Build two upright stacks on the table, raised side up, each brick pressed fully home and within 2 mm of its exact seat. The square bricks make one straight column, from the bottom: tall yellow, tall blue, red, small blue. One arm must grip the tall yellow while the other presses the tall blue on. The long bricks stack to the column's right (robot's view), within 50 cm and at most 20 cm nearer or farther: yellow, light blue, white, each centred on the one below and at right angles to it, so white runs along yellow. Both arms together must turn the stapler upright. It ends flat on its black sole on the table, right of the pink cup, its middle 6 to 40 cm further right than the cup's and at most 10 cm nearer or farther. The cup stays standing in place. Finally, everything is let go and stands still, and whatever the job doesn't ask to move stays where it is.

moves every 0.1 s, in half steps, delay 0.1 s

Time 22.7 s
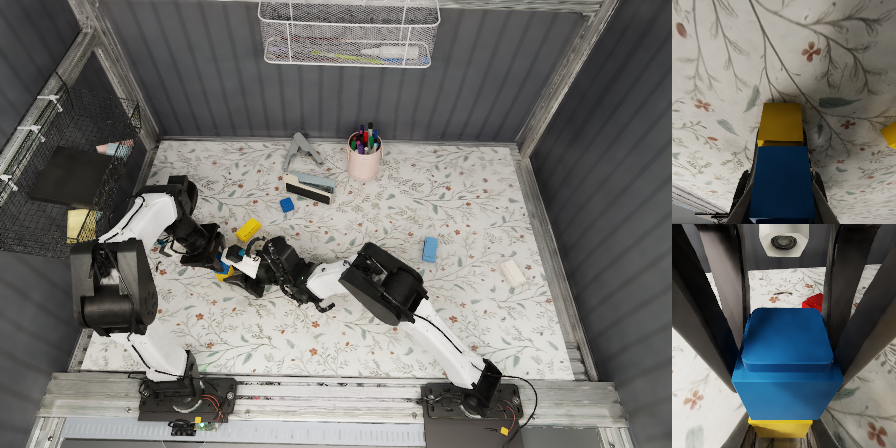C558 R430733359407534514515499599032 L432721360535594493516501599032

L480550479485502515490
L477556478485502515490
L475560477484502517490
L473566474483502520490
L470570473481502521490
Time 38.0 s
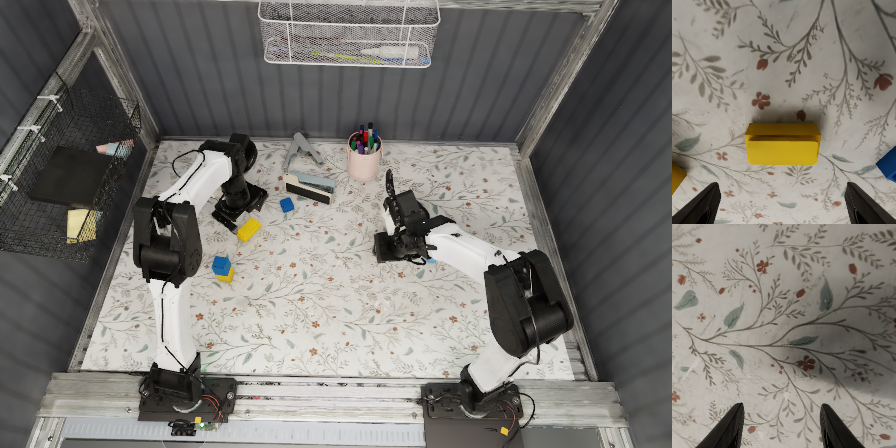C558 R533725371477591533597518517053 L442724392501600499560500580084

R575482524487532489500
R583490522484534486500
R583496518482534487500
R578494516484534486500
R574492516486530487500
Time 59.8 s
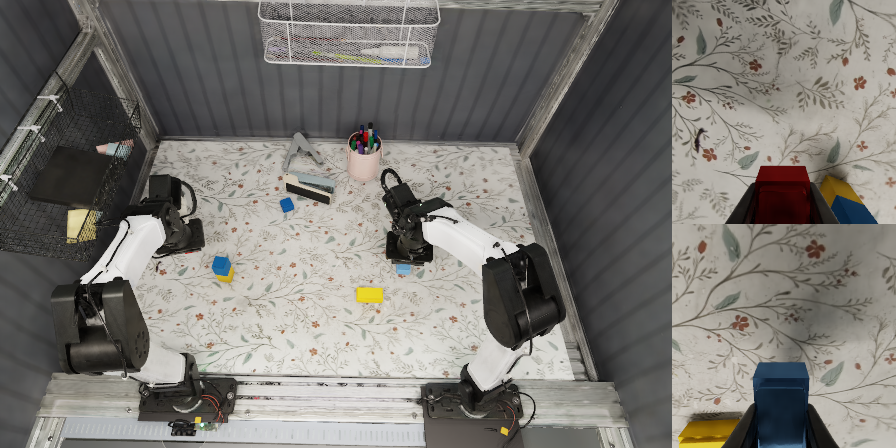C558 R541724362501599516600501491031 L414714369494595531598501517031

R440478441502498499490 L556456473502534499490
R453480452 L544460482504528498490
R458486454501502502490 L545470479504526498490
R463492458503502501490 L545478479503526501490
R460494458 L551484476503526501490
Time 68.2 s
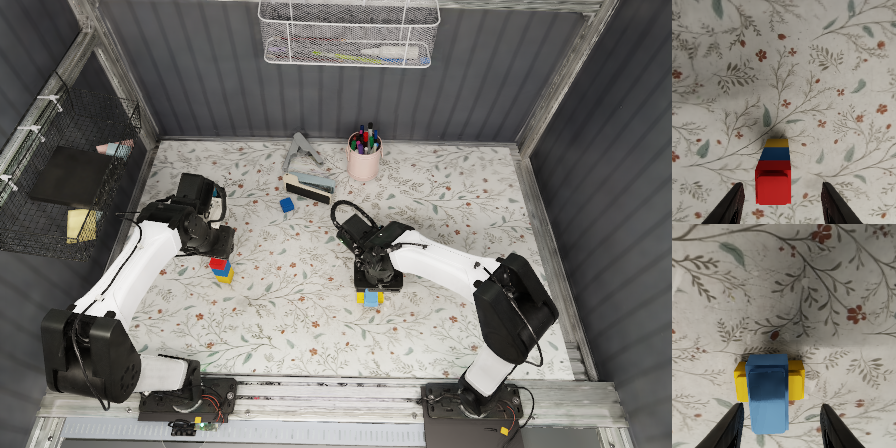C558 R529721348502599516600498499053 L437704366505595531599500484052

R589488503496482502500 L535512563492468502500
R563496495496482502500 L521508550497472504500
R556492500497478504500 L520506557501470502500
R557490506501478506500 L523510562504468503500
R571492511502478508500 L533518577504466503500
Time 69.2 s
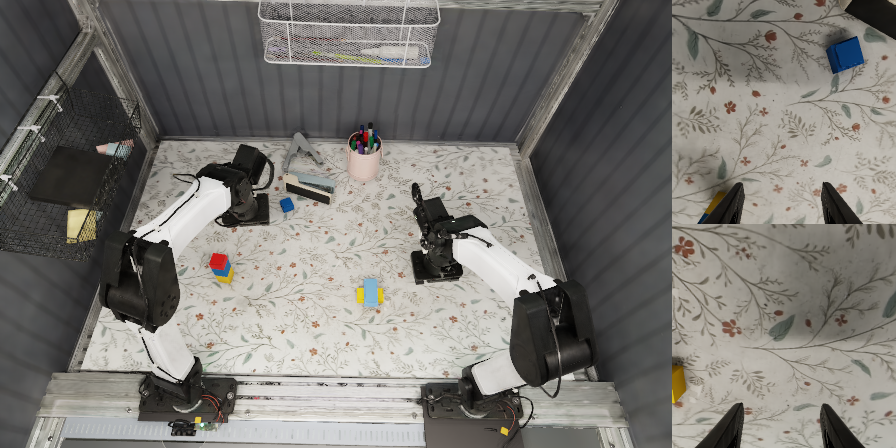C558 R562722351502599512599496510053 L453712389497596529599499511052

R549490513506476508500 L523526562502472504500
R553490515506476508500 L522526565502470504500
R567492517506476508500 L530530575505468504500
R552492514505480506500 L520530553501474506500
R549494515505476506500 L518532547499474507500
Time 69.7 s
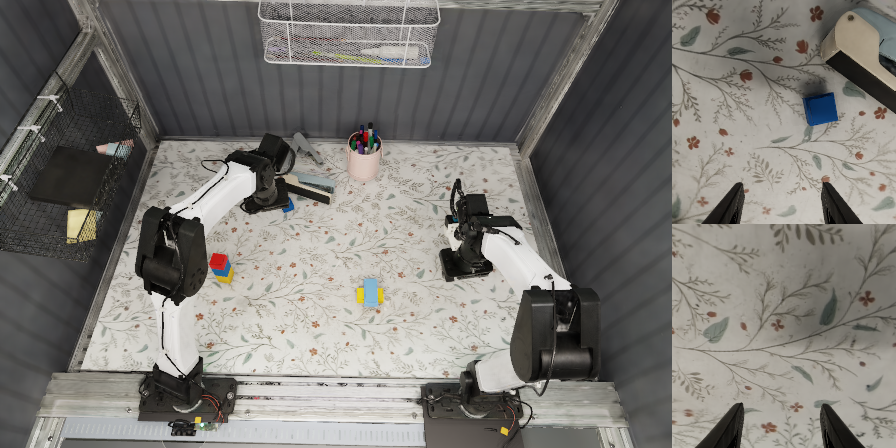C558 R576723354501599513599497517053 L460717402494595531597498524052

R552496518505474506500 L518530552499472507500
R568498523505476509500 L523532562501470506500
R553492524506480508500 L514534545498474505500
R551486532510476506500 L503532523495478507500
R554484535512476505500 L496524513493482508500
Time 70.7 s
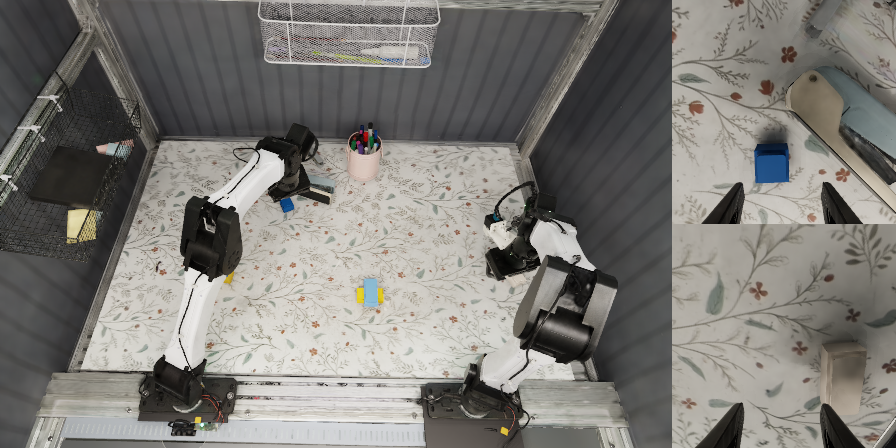C558 R602726357497599512595499532053 L468722414490594532592496539052

R541486524508484507500 L486514498497494508500
R529486521508486507500 L486516498497494508500
R519484519506486508500 L487516497497496506500
R513486516505488506500 L492512497496496505500
R510486515505490506500 L496506500
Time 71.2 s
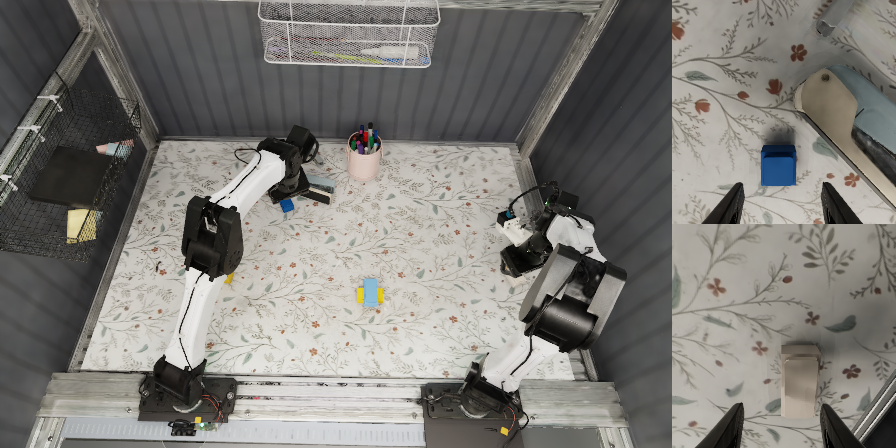C558 R610726360496599513593499537053 L466724414487595530591500541052

R508488512505492506500
R509486513506494508500 L498496501
R511486512506494508500
R507486514506494508500
R501486511504494507500
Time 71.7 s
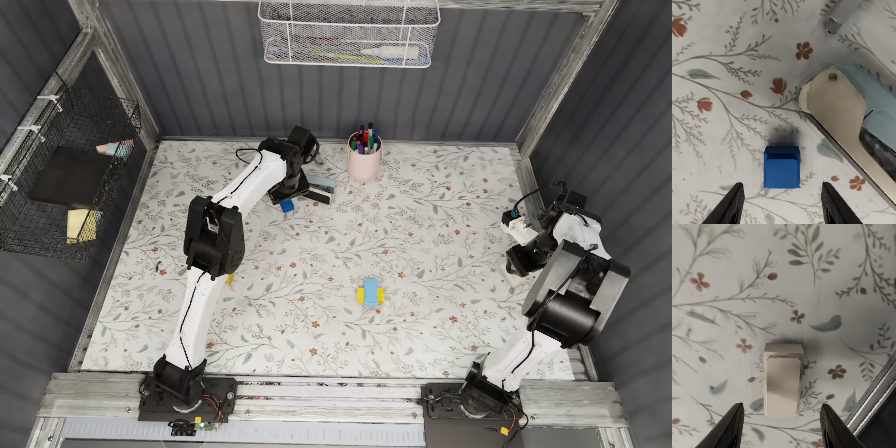C558 R614726360496599513592498539053 L466724414486595529591501542052

R494486510504496507500
R494486510505496509500
R493486508505498509500
R494486510505498506500
R493488508505498506500
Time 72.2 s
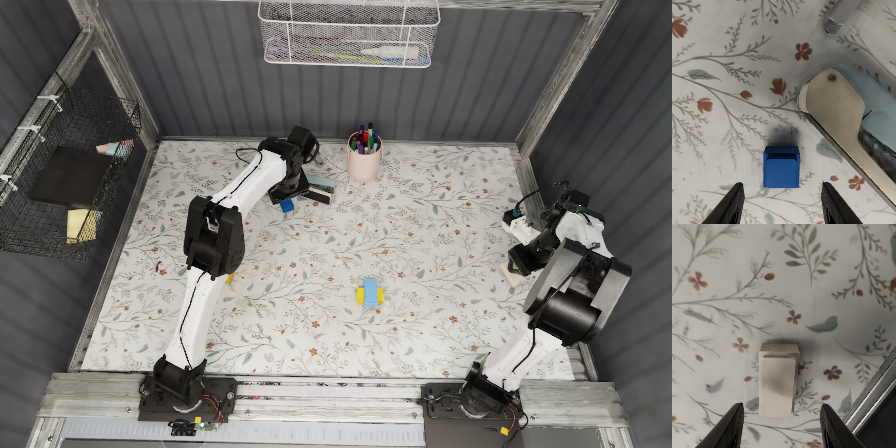C558 R614725361495599514591499540053 L466724414486595529591501542052

R494492505
R496494502
R498496501
hold
hold
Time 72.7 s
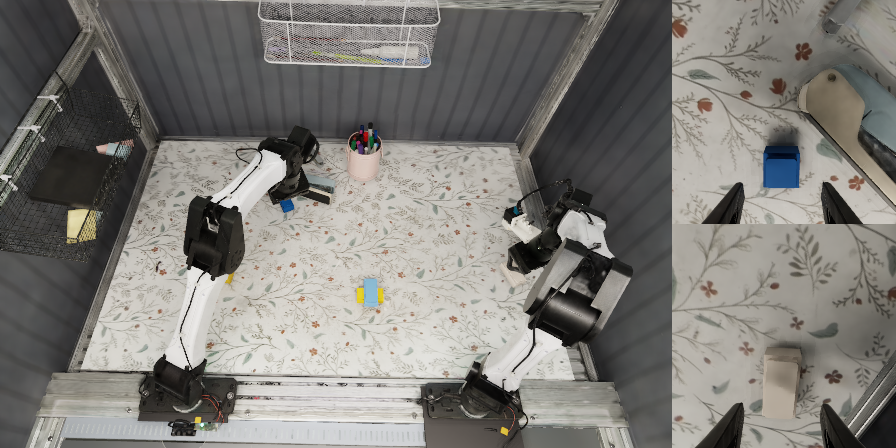C558 R613725362492599515591501541053 L466724414486595529591501542052

hold
R502506499501506497500 L501508502502502499500
R504514498501510497500 L500518504
R503532496501512497500 L500536504
R501550493501512497500 L499552503
R500554491499510498500 L499552498
R502548495499508498500 L499548498
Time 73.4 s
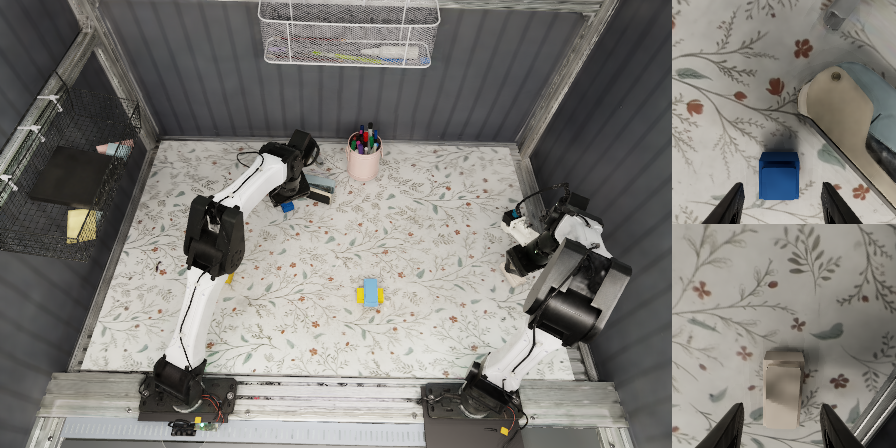C558 R612729361492598515592502538053 L466729414486594530591500542052

R506538499498506496500 L500538500
R504536500498506496500 L501528502
R503530496 L501518502
R502524495 L499516498
R501520493 L498516496
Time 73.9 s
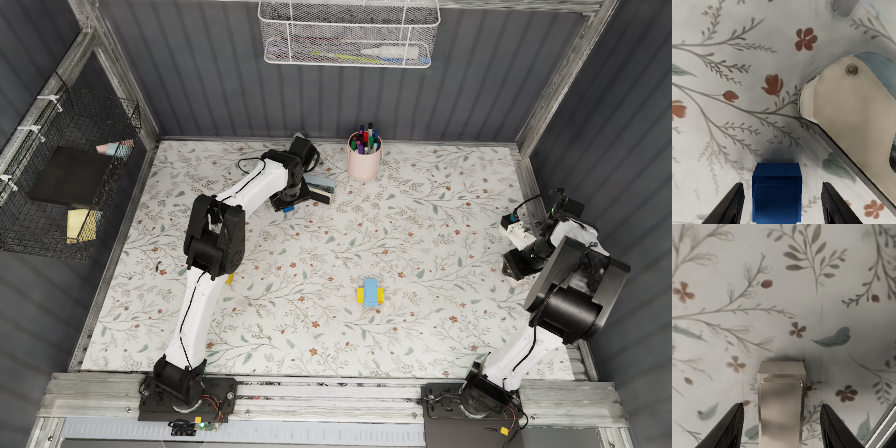C558 R613732362493598517593500537053 L467732415487594531591499542052

R500520491 L497516495
R500520491495502498500 L497516495
R499520489495502498490 L496516493496502502491
R500516491496502500490 L497512495496502502491
R502510495497502499494 L498508496498502501494
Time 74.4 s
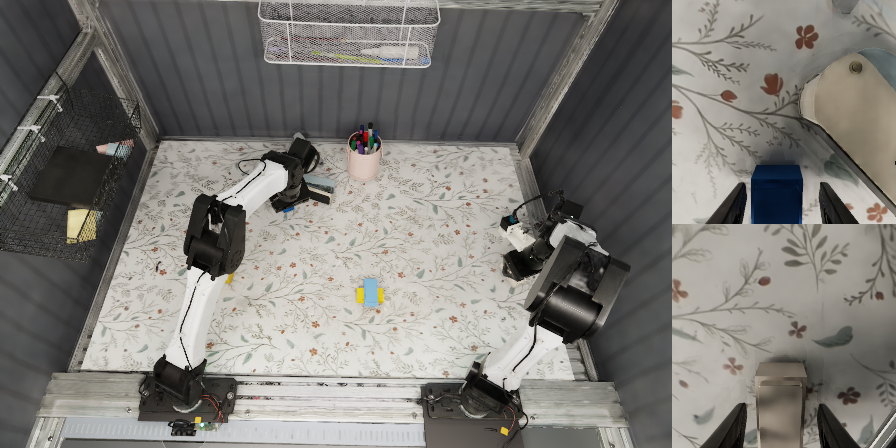C558 R613734361493599516593501536044 L466734414487594531591500541044

R502504499 L499506498
L499504498
hold
R499500498500500500467 L501498502500500500466
R499500498498500501467 L501498502500500500466
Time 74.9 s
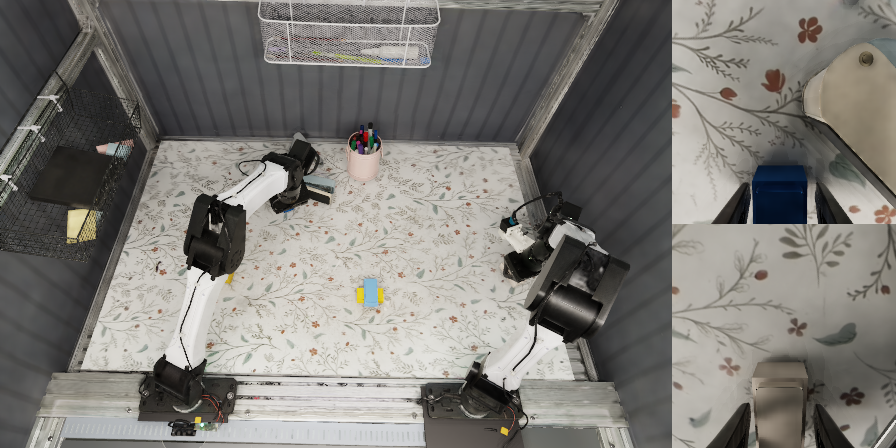C558 R613735361494599516594500535031 L466735414486594530591500540031

R499500498498500501480 L501498502500500500479
R499500498498500501480 L501498502500500500479
R499500498498500501480 L500498500500500500479
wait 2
R499490498 L500490500
R499482498 L502482499
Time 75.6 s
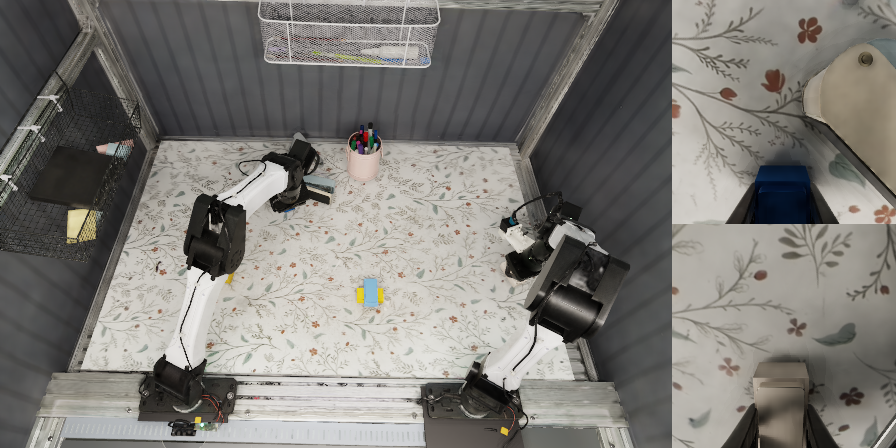C558 R613735361494599516594500535031 L466734414486594530591500540031

R487464497500494500490 L498460492500502500490
R478446500502490499490 L494442483500506500490
R453442500504480498490 L480434461500512500490
R430440500508470498490 L467420445504518498490
R425448498510468497490 L463412442507518496490
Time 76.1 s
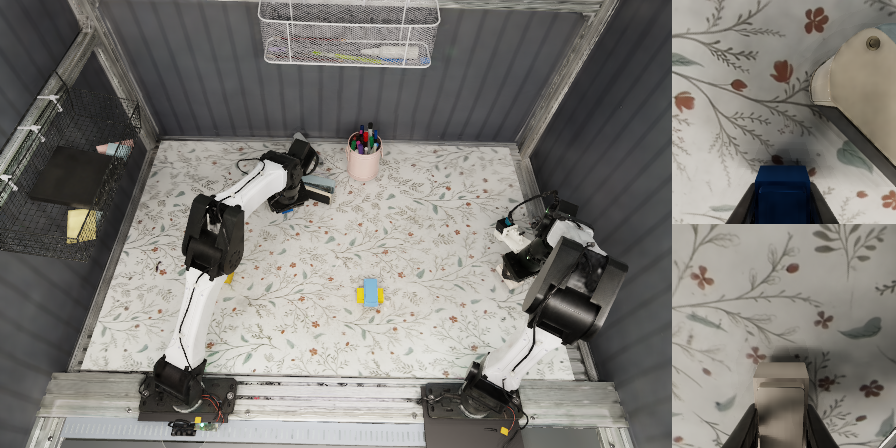C558 R607730359492599512591503541031 L463732408485596526593504536031

R418464490508466498490 L464412451511520494490
R412478482504466500490 L466422452512522494490
R408480482503464501490 L464436444509526495490
R409478484504462500490 L462438439507526496490
R409476486506462499490 L463434442509528495490
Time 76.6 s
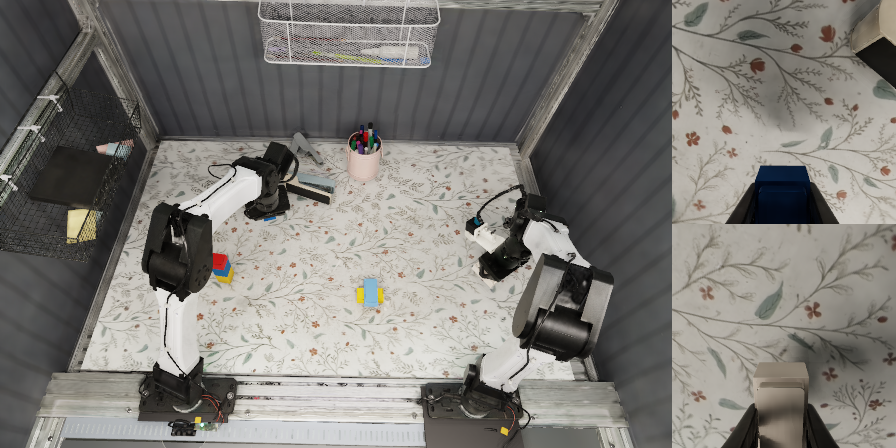C558 R590727357490599510580502560031 L454720395490596527597504524031

R411478485506464499490 L463436442509528495490
R410478483505464502490 L464438440509528495490
R412478482505464502490 L463442438507528496490
R414480481504466500490 L463444436507528496490
R411480481504466500490 L462452430505528497490
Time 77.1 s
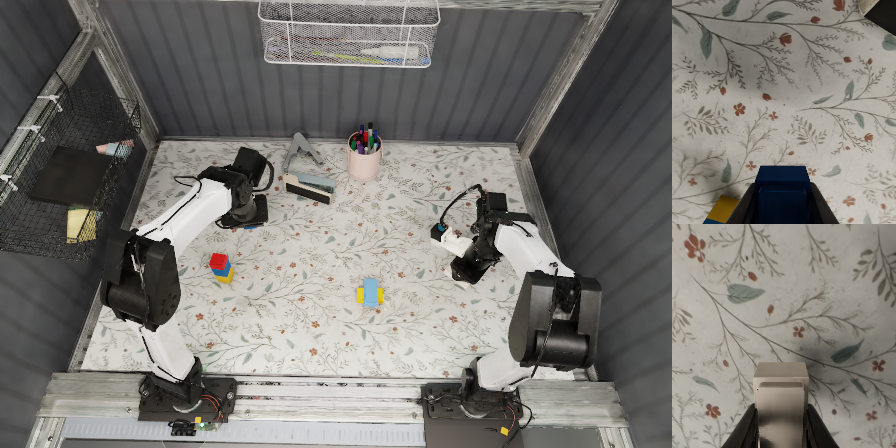C558 R571724354487599508562502578031 L446710383495595531600502510031

R411480481505466502490 L459460424505528497490
R414480481505468502490 L460466422504528498490
R415480483505470502490 L461474424503528496490
R415478483505470502490 L463482424501528497490
R415476488505470502490 L465490424501528497490
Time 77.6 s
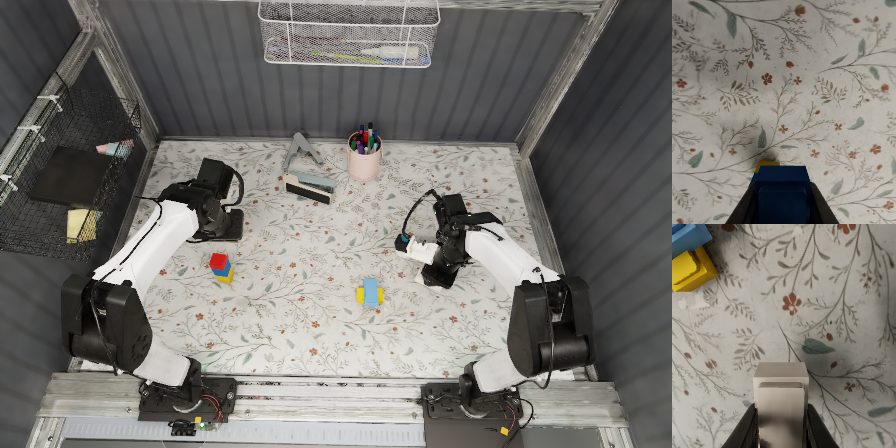C558 R553723350485599504541503591031 L436705369500595532600501496031

R413472493505470502490 L477498438502526499490
R411470498506470503490 L484506452504522498490
R411474498506470503490 L492510466504518498490
R416480494505472502490 L498510479503512496490
R424480496505474502490 L503504492507508496490
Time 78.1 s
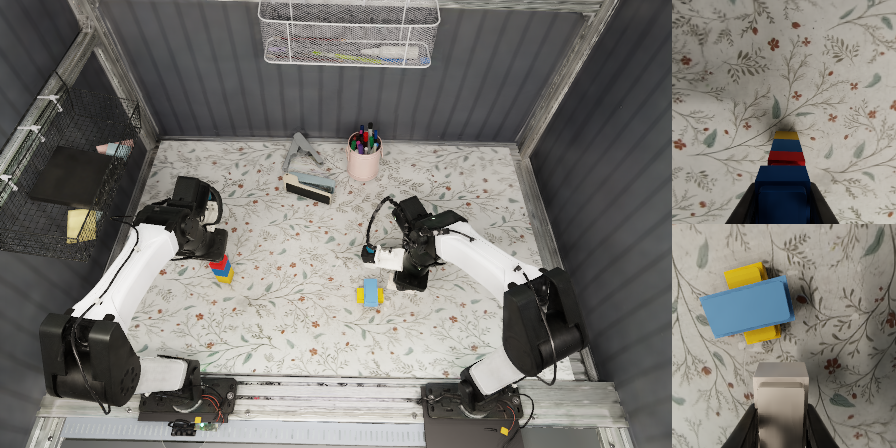C558 R535721347485599501520502598031 L431707360502596529599502485031

R435482500505478502490 L506500499509506495490
R447482502504482503490 L506498499509504495490
R459482503505486504490 L505496502509502495490
R465486502505488504490 L505492502509500495490
R470490502505490504490 L505492502507500496490
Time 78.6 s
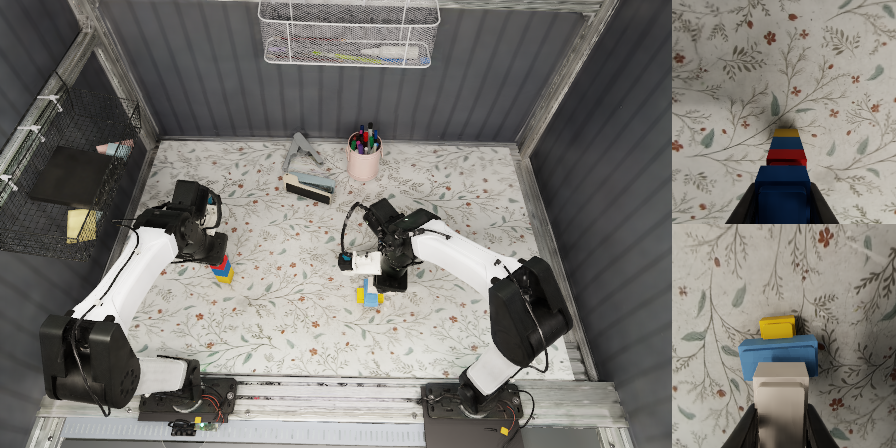C558 R526720345485599499508502600031 L431708359503596529599502483031

R471492504505490504490 L504492500507500496490
R470494507505490504490 L504492500507500496490
R469492509507492505490 L504494500507500496490
R473490509507492505490 L504496500
R479492511508494507490
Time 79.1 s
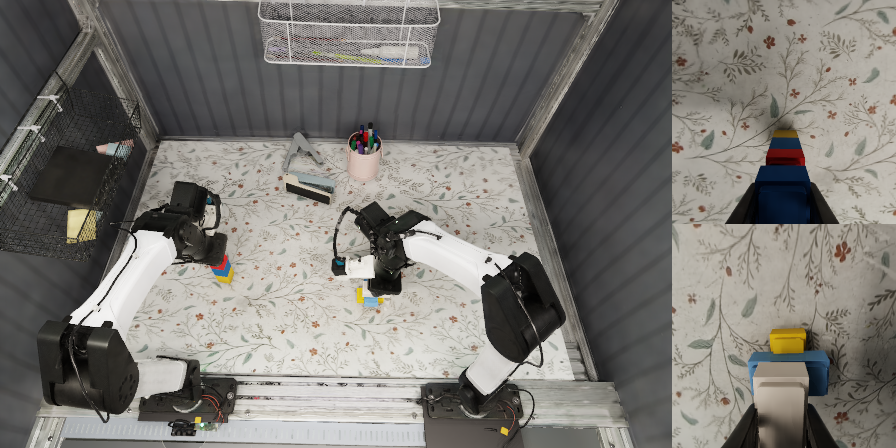C558 R523722344486599497504504600031 L431707359504595532599501483031

R483494515508496507490
R483494515508498507490
R486494512507498505490
R488494511507498505490
R489492510505496506490
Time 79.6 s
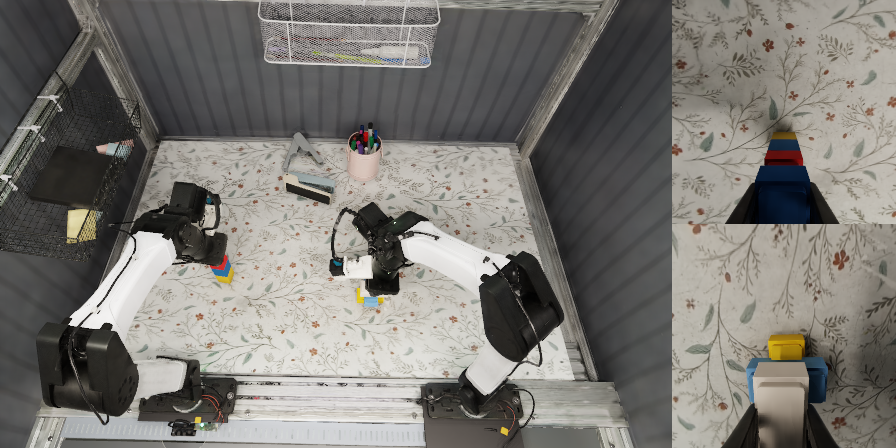C558 R522722345486599498503503600031 L431707360505594533599501483031

R488492508505496504490
R490492507505496504490
R490492507505498504490
R490494507505498504490
R491494505
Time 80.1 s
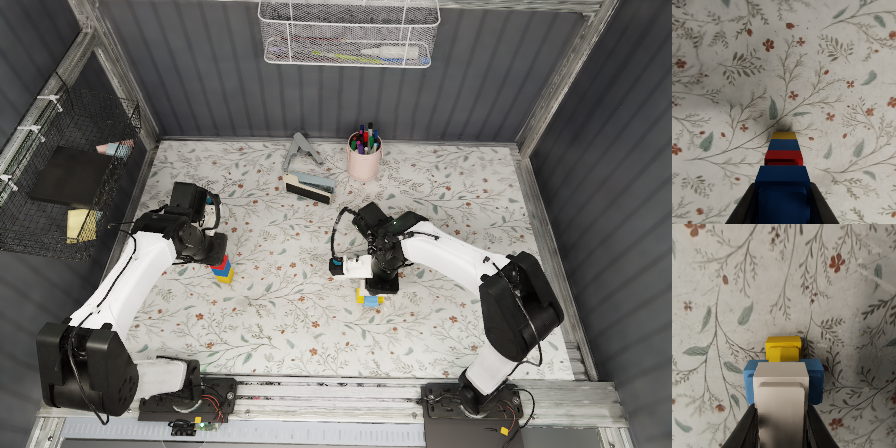C558 R522722345485599499503501600031 L431707360505594533599501484031

R495494503
R496494502
R498494501
R498494501
R498494501
R498494501
R498496501
hold
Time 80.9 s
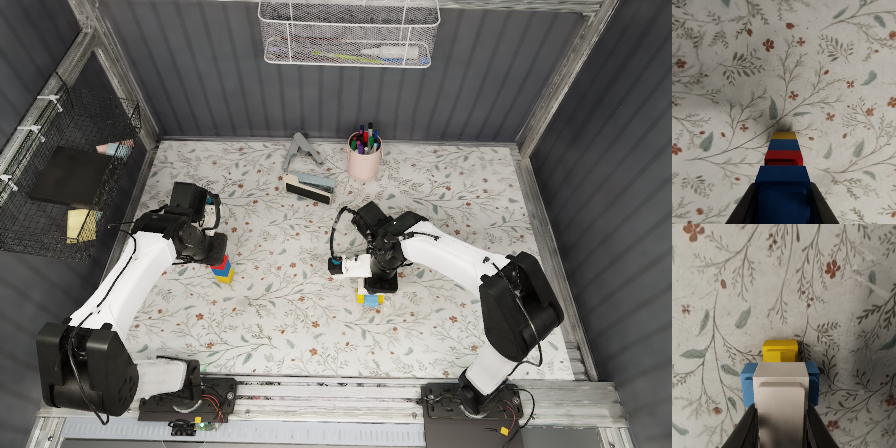C558 R521722346484599500502500600031 L431707360505594533599501484031

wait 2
R499498498 L499502498
L501502497
R499502498 L501508497
R499506498 L500510500
R499508498 L500508500
R501508497 L500502504
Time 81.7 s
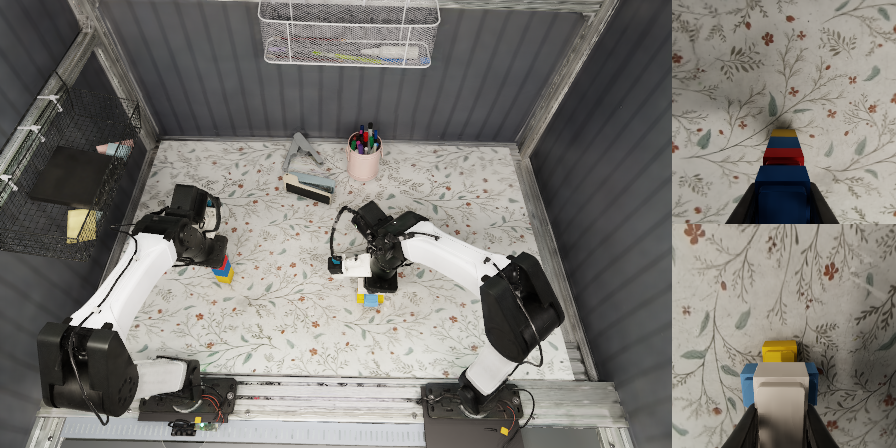C558 R521722346483599501502500600031 L431709358504595531599501484031

R500508496 L501498506
R502508495 L501496506
R502508495 L500498504
R503508494 L500498504
R504508495 L500498504
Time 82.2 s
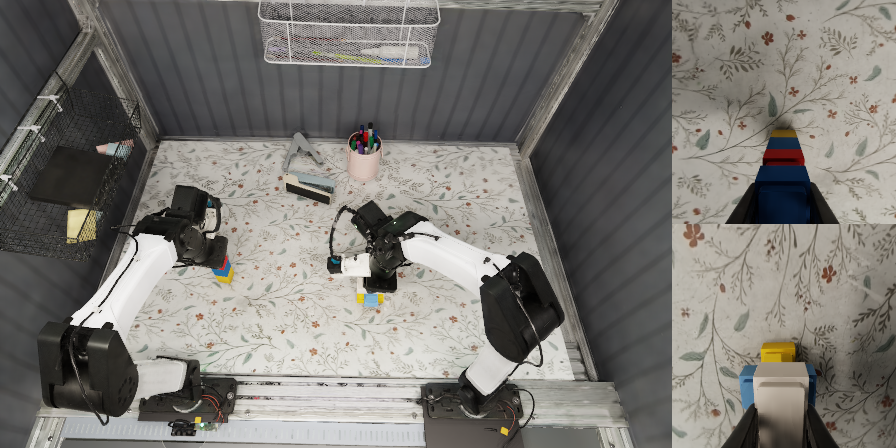C558 R520722346483599501502499600031 L431709359505595532599501484031

R503508494
R503508494
R504506495
R504504498
hold
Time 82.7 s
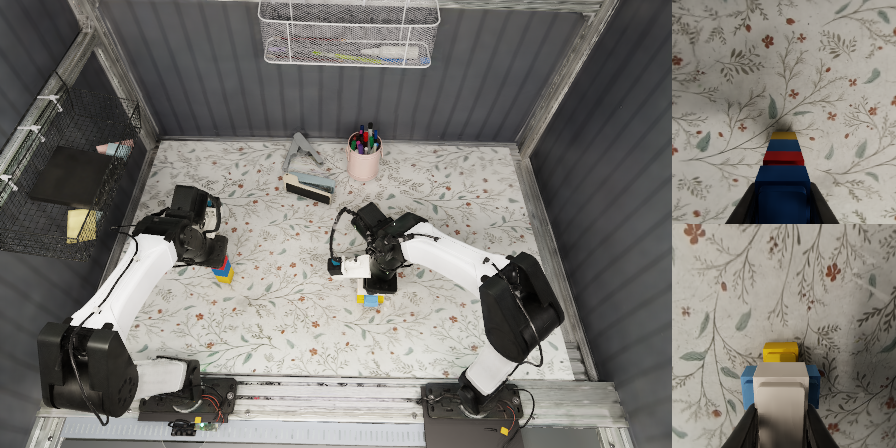C558 R521723346483599500502500600031 L431709359505594533599501484031

hold
R502506499497500499490 L500502500497500499490
R502512499496500497490 L500504500
R503516496495500496490 L500506500
R503520496493500495490 L500508500496502500490
R503524496493500495490 L502510499
R503524496492500493490 L502510499
R504524495492500493490 L502516495491502500490
R508522494492500493490 L499522489488502502490
R511528490491500491490 L499530480483502502490
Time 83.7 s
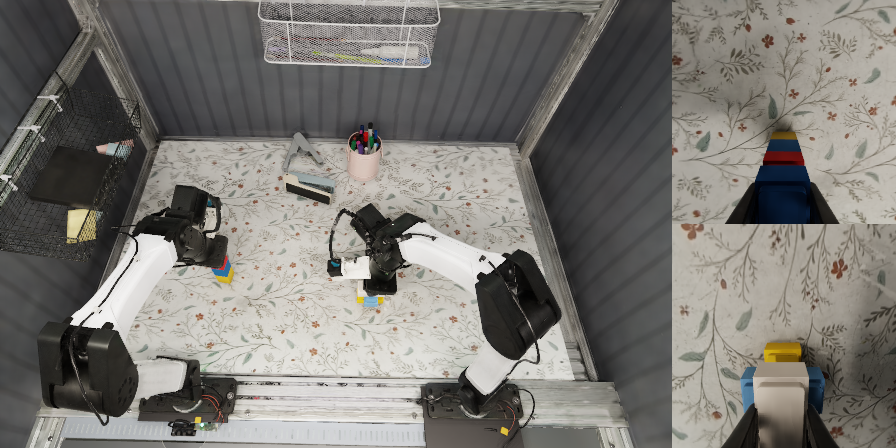C558 R521724345484599499502502600031 L431709359505595532599501484031

R516534487489500488490 L496536471479502502490
R524542481487500484490 L494546458472502503490
R530548475484500481490 L494556449466502504490
R535552471483500480490 L494564440463502506490
R535550471482500478490 L493562438463502506490
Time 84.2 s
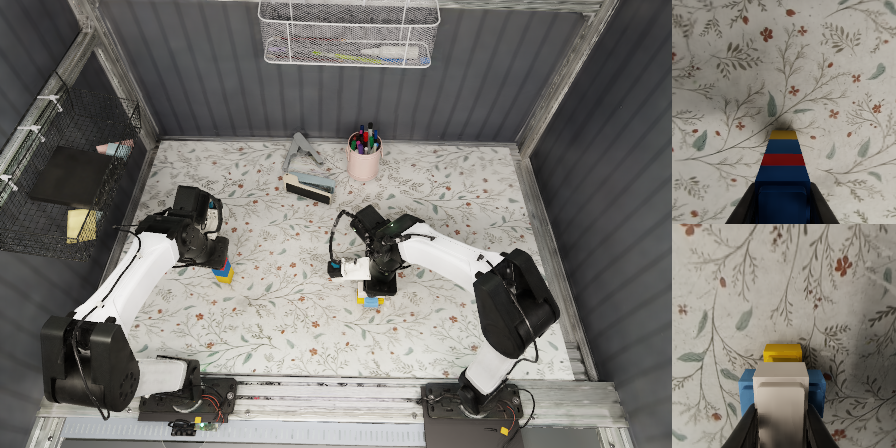C558 R521725345485599498502502600031 L431711359504595530599501484031

R538554469481500476490 L490566429458502506490
R541558465480500474490 L487572423454500506490
R544562464479500473490 L488576421452500507490
R546566463478500471490 L490578415450502508490
R549568459476500472490 L488580412449502506490
R550572456475500470490 L485582406447500507490
R551574456475500468490 L486584404446500508490
R551574456475500468490 L487584405446502508490
R551574456475500468490 L488582407447502507490
R551574456475500468490 L486580408447502507490
R551574456475500468490 L488580407447502507490
R551574456475500468490 L488580407447502507490
R551574456475500468490 L488580407447502507490
R551574456475500468490 L488580407447502507490
R551574456475500468490 L488580407447502507490
R543562462478500475490 L490568424456502507490
R536550470483500480490 L490556442466500504490
R528538476487500484490 L492540459477500503490
R519526485492500488490 L496524475486500503490
R512514492496500493490 L497520486489502501490
R503502501499500498490 L500510496494500501490
R503502501501500497523 L500510496494500501522
R504502500501500497523 L499510494494500501522
R504502500501500497519 L498510492494500501518
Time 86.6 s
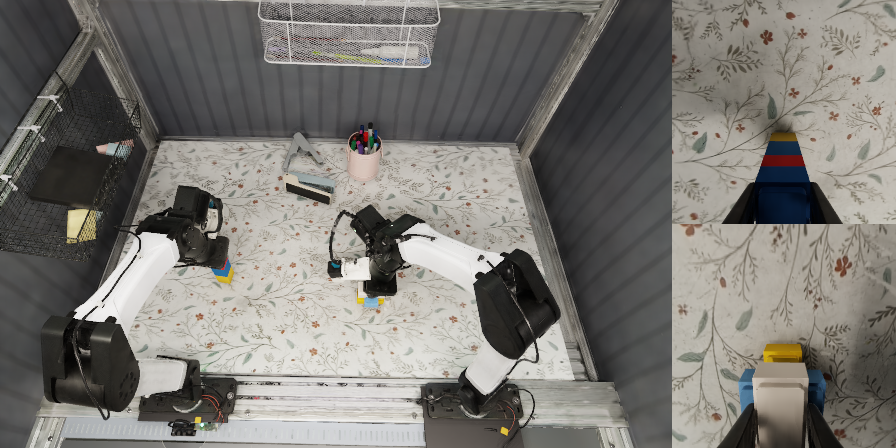C558 R521725345485599498502502600053 L431711359504595531599501484052

R504500500 L496508493
R503490501 L498500492
R503482501 L498490492494500501500
R503456501 L499466494494502501500
R503432501 L499442498
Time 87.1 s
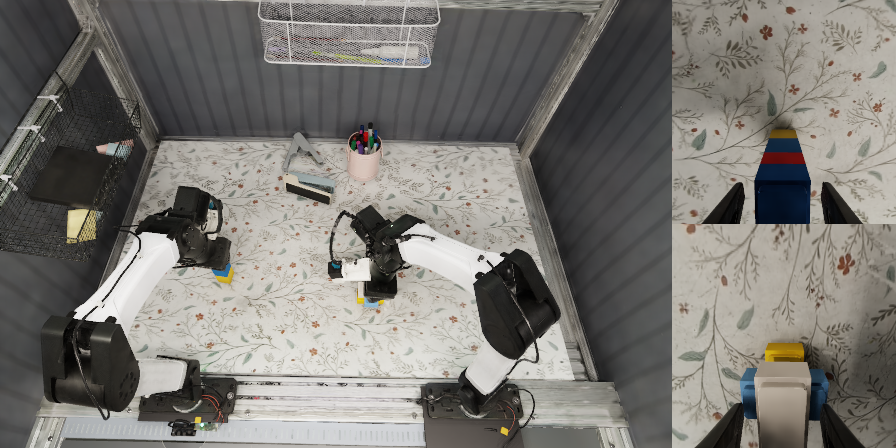C558 R522725344486599497502503600053 L431710358504596529599501484052

R493420522504502503500 L505434509496494500500
R487422536505504509500 L506444512492488497500
R481446555503508514531 L508476516487478496532
R477468568500510518531 L513500520484472495532
R473484579498510519517 L515512524484470495517
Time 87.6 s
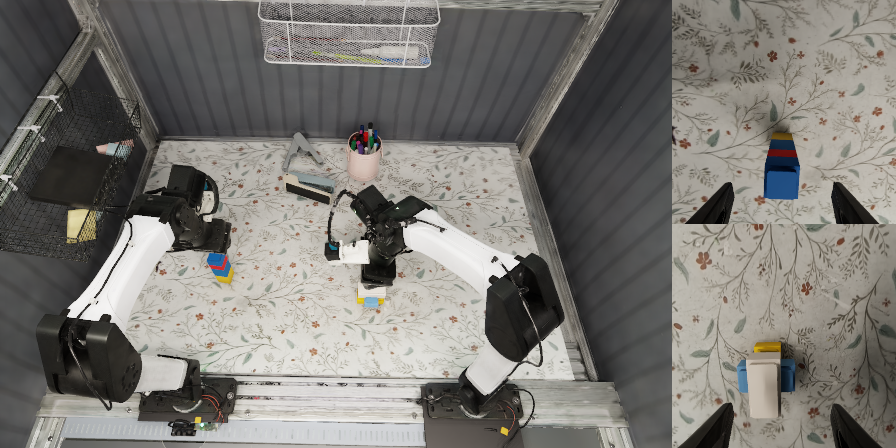C558 R518711352478597503505498600083 L433700363505596529600498492083

R466496583500508522500 L515510533487466496500
R460496588504508525500 L513506538491464496500
R456492593508508528500 L512506541491462496500
R463490573507506523500 L508504528494472497500
R463496576507506523500 L508508529494472497500
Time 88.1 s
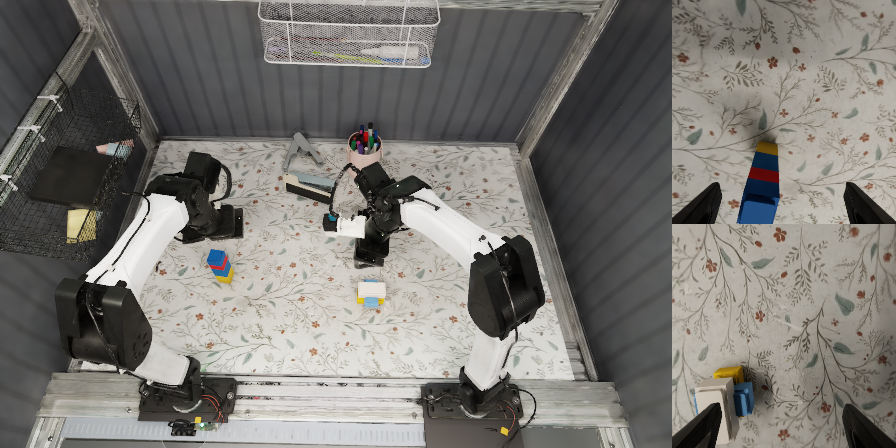C558 R512711367466594506512498599084 L436702370504597524599493512083

R463502580508508525500 L509510531494470497500
R456506597508510528500 L514512540492466497500
R466506578507508521500 L508512529493474499500
R464504579507508523500 L508512528493474499500
R462502583509510527500 L508514528492470497500
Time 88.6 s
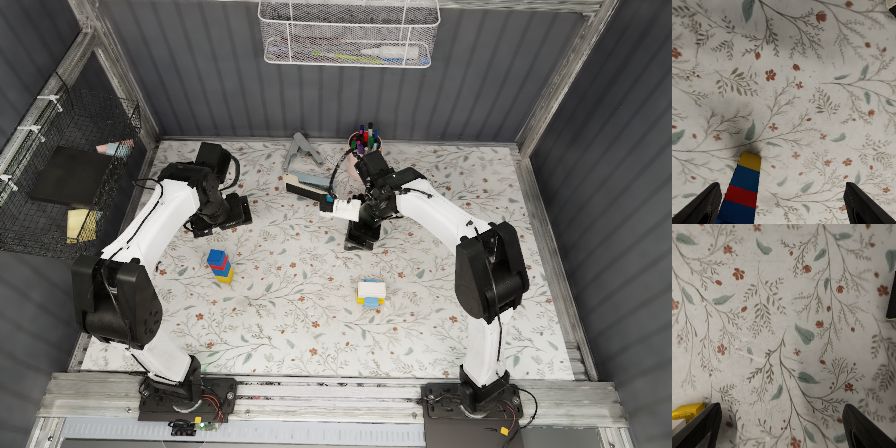C558 R507713378457590510516497599084 L438704376503597522596491528083

R455504600509512531500 L510516537492468497500
R466504583508510525500 L508518525490474498500
R465506585508510525500 L507518523490474498500
R462502587509510527500 L509516527490472498500
R457502603511510530500 L513518534489468497500
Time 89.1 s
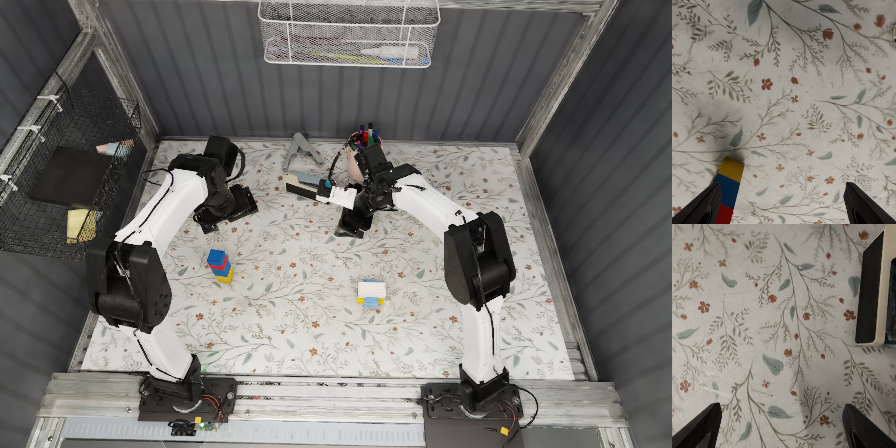C558 R501715391446583516522496597084 L440705383503598520589488544083

R468504582508508525500 L509520522490476498500
R469506584508510525500 L509522518488474499500
R466504587509510527500 L511522521487472497500
R457502603511512530500 L515522533489468497500
R469502584510510524500 L511522521488474499500
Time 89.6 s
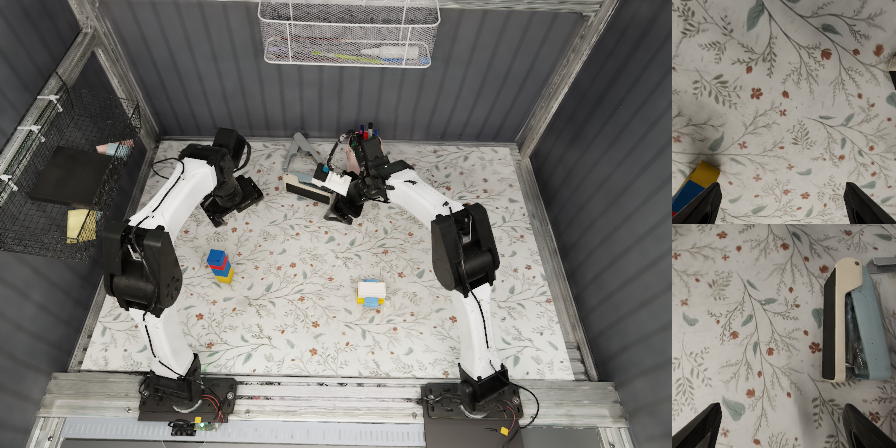C558 R494718406436573523529496596084 L443708391503598518579486560083

R472506582508510525500 L511524517487472497500
R471502587509510527500 L513524520487470496500
R464500600513510529500 L514526527487468496500
R471504587511510526500 L517532532484462495500
R479506569508508520500 L517534529481460494500
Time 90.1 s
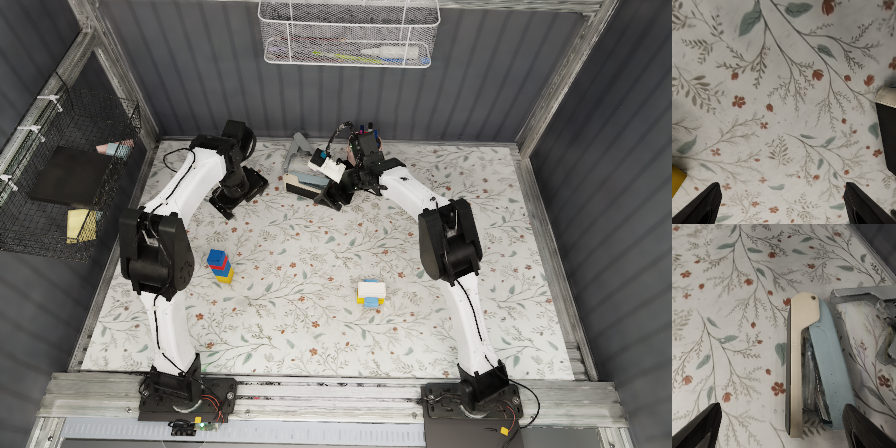C558 R488720419428564529535497594084 L445711399503599517565486575083

R485500553506506517500 L516532523483466493500
R490494541507504514500 L515530512484470495500
R496494531506502511500 L513528504482474496500
R499498525505502506500 L512524505485476497500
R501500524505502504500 L511526503485480497500
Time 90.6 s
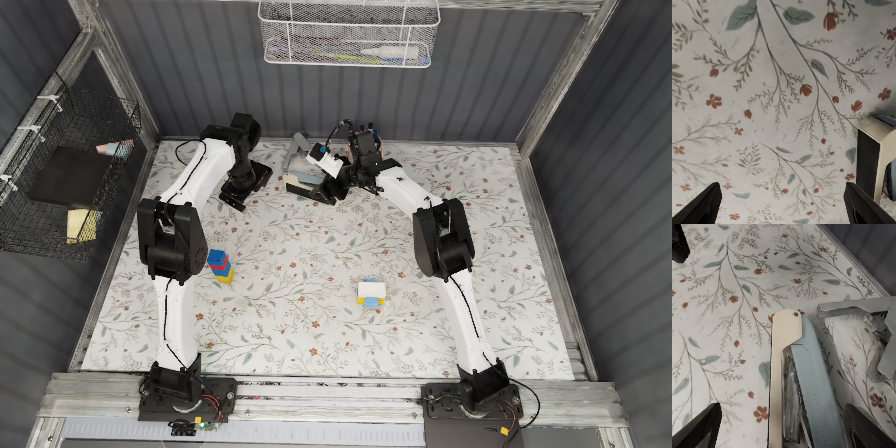C558 R486719422426560531536497593084 L447713405504599515551485585083

R503504523505502504500 L510526497483482498500
R502504521505502504500 L508524494484488499500
R503506519 L508526494484488499500
R502504512 L506526495484488499500
R498498505 L506526495486490498500
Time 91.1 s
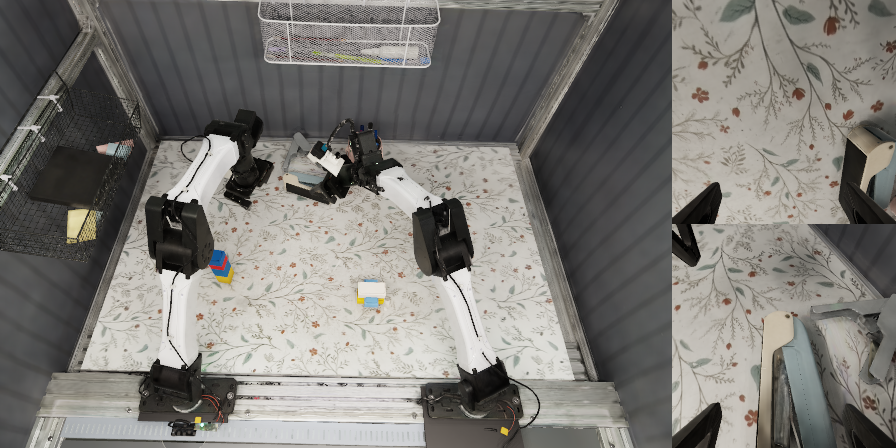C558 R487721425426558532537497593084 L448714408505599513541486590083

R496494502 L506526490487494500500
R497494499 L502524483487496500500
R497496499 L502522486488498502500
L502522486488500502500
L502522486488500502500
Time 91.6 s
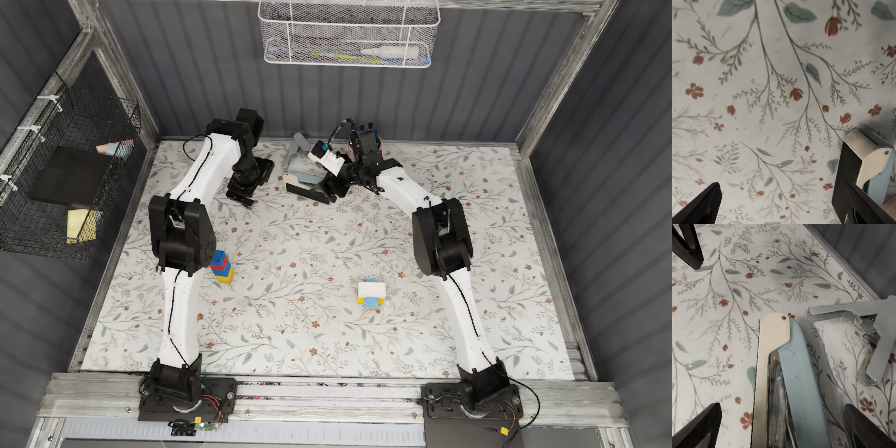C558 R486720425425558532537496593084 L448715408506599512539487591083

L502520486489500501500
L501512488492500502500
L502502495
hold
hold
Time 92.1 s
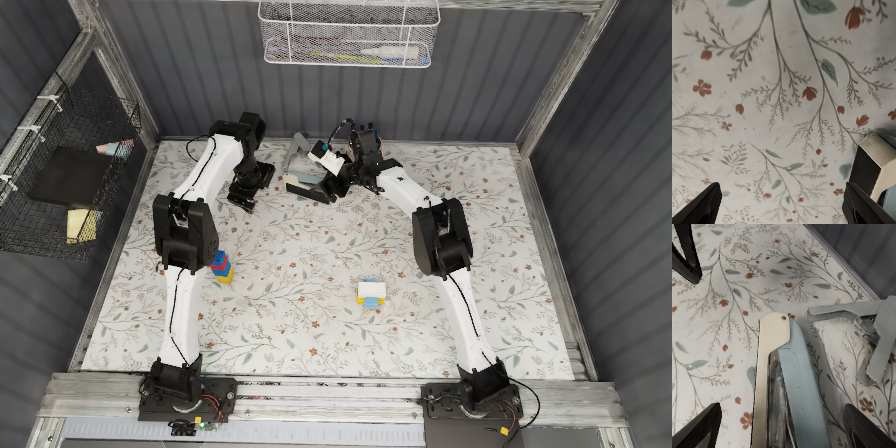C558 R486720425425558533537496593084 L449717406505600507539491592083

hold
hold
R497500499501498493500
R496500500504496487500
R489508506510494479500
R485532506510494472500
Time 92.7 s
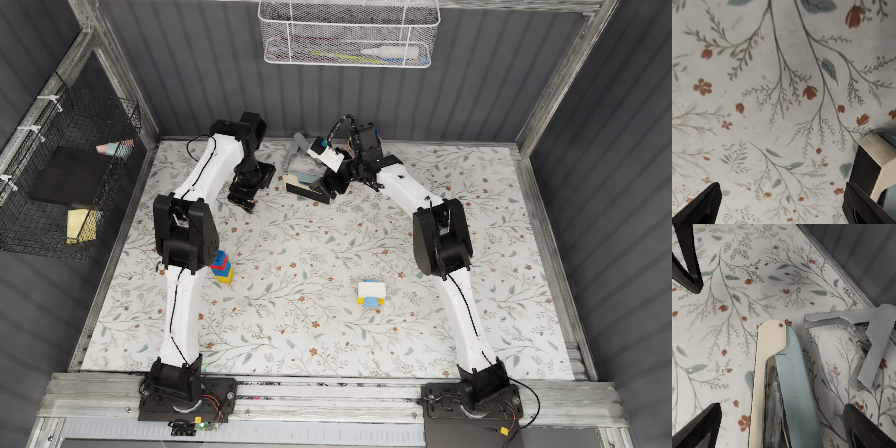C558 R486715427426557534536492593084 L449718406505600507539492592083

R477570503505496475500
R474596502499496480500
R479606502494498485500
R483600506496500488500
R492572502498502492500
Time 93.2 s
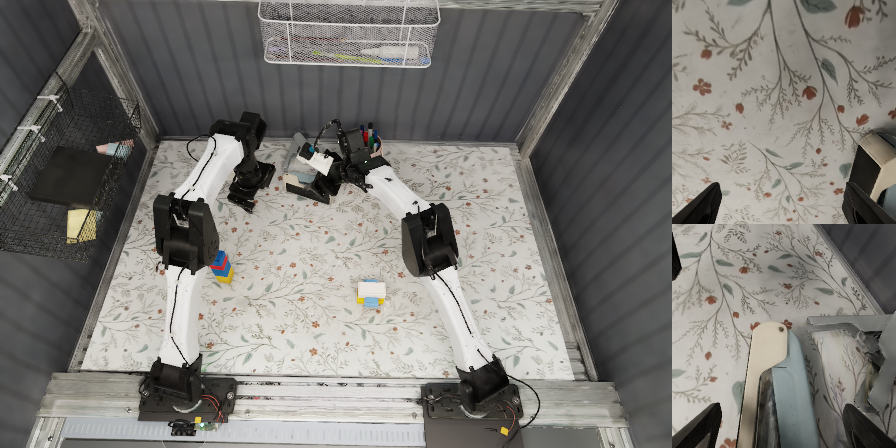C558 R481727429429562533533487594084 L449717406505600507539492592083

R494546501501502493500
R494522501504500495493
R496518500503500496493
R497520499
R499522498
